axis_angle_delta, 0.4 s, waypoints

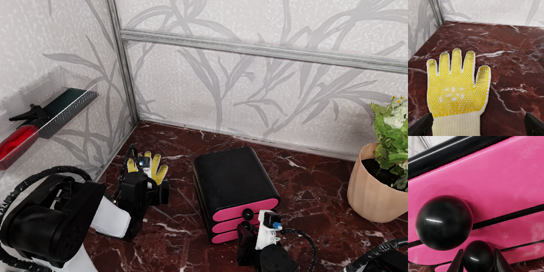R 284 20 90, 82 51 -26, 42 -85 -32, 31. L 374 339 75, 88 20 -43, 21 -98 -2, 94. Camera -110 29 760, 72 20 -66, 27 -96 0

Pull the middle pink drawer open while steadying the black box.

right position: 3.7 1.9 0.2; rotation: 0.96 0.27 0.00 0.3; gripper: 0.0
left position: 0.2 -0.3 2.3; rotation: -0.09 0.66 -0.74 4.2
